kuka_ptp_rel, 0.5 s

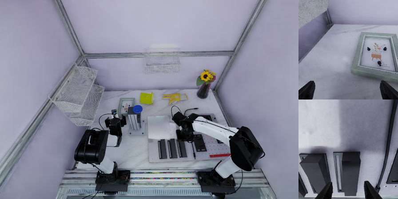R joints 39 92 61 -59 0 36, 210 -134 76, -1 0 -100, 5 -100 0, 44. L joints -2 91 19 52 -21 0, 375 347 95, 89 32 -33, 29 -95 -12, 95. Camera -117 64 879, 65 3 -76, 2 -100 -3

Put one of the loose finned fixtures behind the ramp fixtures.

R: PTP_REL {A1 -10.79, A2 -1.65, A3 1.89, A4 0.06, A5 1.65, A6 -10.61}
R: GRIP(70.4)
